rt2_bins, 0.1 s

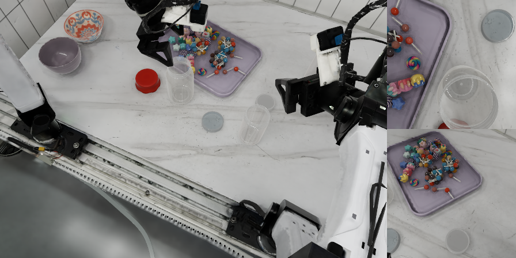R 279 -221 213, 60 61 -51, 70 -71 -2, 93. L 277 70 176, 9 -39 -92, -98 -19 -1, 93. Camera -134 -173 681, 41 19 -89, 42 -91 0

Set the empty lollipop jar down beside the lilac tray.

0 128 128 128 128 128 128 0 129 138 131 128 128 128 0
